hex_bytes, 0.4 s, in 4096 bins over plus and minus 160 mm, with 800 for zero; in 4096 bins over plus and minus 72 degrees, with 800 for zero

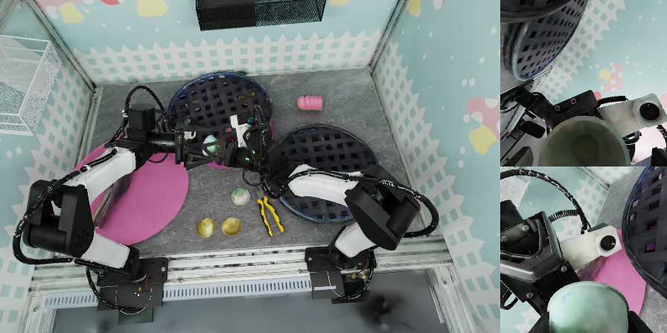R -121 699 420, -88 22 43, 39 83 39, 57. L -131 691 427, 98 18 4, 12 -81 57, 90. Camera 899, -2 89 46, 100 2 0

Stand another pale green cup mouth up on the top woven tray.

80380480080080080084E8087FE7FC80180480150C
